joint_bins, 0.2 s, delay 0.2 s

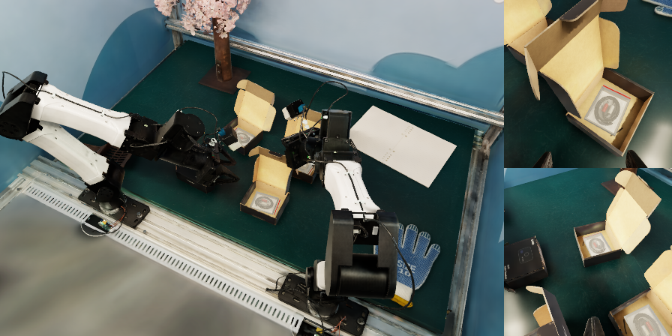R joints 24 67 42 -11 -34 -18, 270 -80 185, 40 78 -48, 88 -47 -4, 0. L joints -61 63 31 -4 -4 -6, 170 21 126, 46 -66 -59, -81 -58 2, 54. Camera -366 -309 899, 57 29 -77, 45 -89 0

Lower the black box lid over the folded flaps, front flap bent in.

133 132 128 134 132 131 0 132 126 131 122 135 137 149
